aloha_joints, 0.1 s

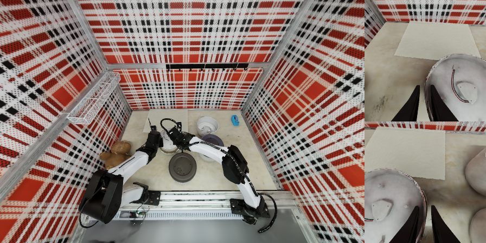R joints 58 131 108 -34 29 37, 375 121 99, 66 12 -74, 18 -98 0, 24. L joints -11 73 31 1 -17 -14, 346 285 104, 76 15 -63, 19 -98 -1, 22. Camera -49 62 796, 64 6 -77, 8 -100 -1
[-0.196, 1.274, 0.538, 0.010, -0.295, -0.247, 0.24, 1.004, 2.282, 1.879, -0.596, 0.507, 0.641, 0.25]

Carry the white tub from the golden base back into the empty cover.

[-0.196, 1.274, 0.538, 0.010, -0.295, -0.247, 0.26, 1.004, 2.277, 1.889, -0.605, 0.509, 0.645, 0.26]
